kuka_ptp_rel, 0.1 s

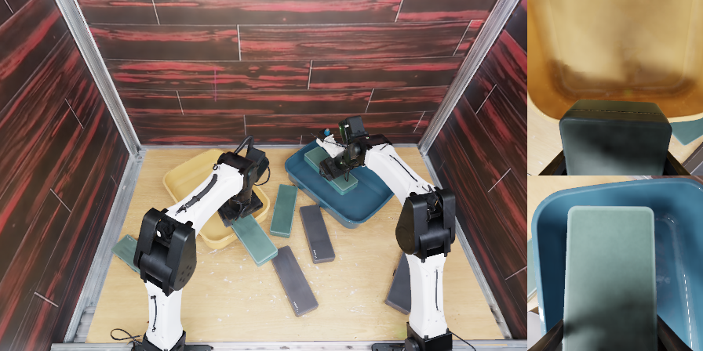R joints 14 128 116 -49 -7 -18, 529 -152 125, 43 24 -87, 54 -84 4, 68. L joints -29 112 99 -75 -7 -62, 345 140 130, 10 10 -99, 56 -83 -3, 69. Camera -123 70 896, 63 0 -78, -1 -100 0

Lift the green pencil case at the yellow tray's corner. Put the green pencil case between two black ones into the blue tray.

R: PTP_REL {A1 -0.09, A2 0.63, A3 -0.77, A4 1.43, A5 -0.43, A6 -0.40}
R: GRIP(55.8)
L: PTP_REL {A1 -0.02, A2 -0.08, A3 -0.14, A4 0.15, A5 0.00, A6 -0.01}
L: GRIP(56.4)
